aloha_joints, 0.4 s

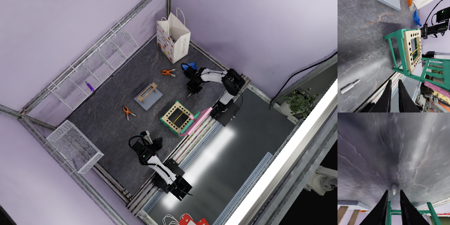R joints 4 89 45 -45 -17 94, 236 -234 23, 1 31 -95, -100 0 -1, 23. L joints 0 57 35 -57 50 4, 159 172 129, 11 -77 -63, -23 -64 73, 13. Camera -11 290 1498, 18 -20 -96, -74 -67 0
[0.007, 0.995, 0.617, -0.992, 0.874, 0.074, 0.14, 0.078, 1.548, 0.791, -0.784, -0.303, 1.638, 0.25]

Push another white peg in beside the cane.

[0.076, 0.995, 0.655, -1.133, 0.642, -0.514, 0.21, 0.081, 1.552, 0.790, -0.783, -0.303, 1.641, 0.24]
